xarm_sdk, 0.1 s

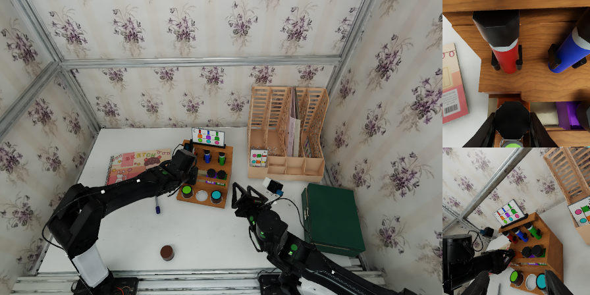R 237 -149 243, 95 30 -9, 17 -75 -64, 57. L 398 46 114, 69 -15 -71, -24 -97 -3, 34. Camera -127 -76 873, 65 -1 -76, -2 -100 0
right.set_servo_cartesian([237.3, -148.8, 242.6, -98.2, -49.6, -66.4])
right.set_gripper_position(542)
left.set_servo_cartesian([398.0, 45.9, 113.6, -177.9, -44.6, -15.2])
left.set_gripper_position(324)

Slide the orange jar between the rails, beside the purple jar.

right.set_gripper_position(549)
left.set_servo_cartesian([393.7, 32.0, 112.9, -178.9, -43.8, -13.0])
left.set_gripper_position(0)
